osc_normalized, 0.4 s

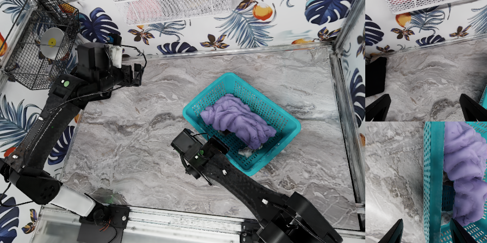R 247 -116 104, 49 -7 -87, 66 -63 42, 62. L 459 162 304, 77 -3 -63, -14 -98 -12, 92. Camera 12 -210 843, 41 26 -88, 11 -97 -24

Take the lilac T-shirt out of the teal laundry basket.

[0.105, -0.200, 0.176, 0.084, 0.112, 0.077, -0.33, 0.000, 0.000, 0.000, 0.000, 0.000, 0.000, -0.99]
